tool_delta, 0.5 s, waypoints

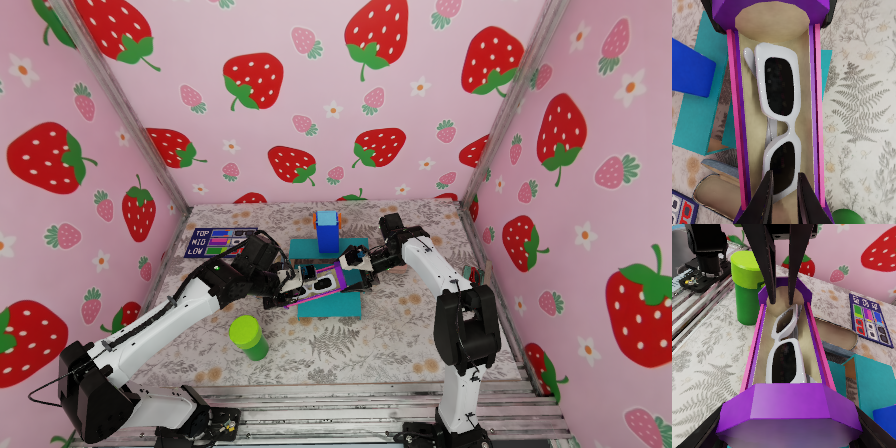R 1 705 413, -89 43 -13, -25 -23 94, 80. L -126 700 373, 46 83 32, 19 26 -95, 18. Camera 900, -2 76 65, 100 2 0

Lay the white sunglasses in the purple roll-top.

R505467490503498503459 L520494448499506493501
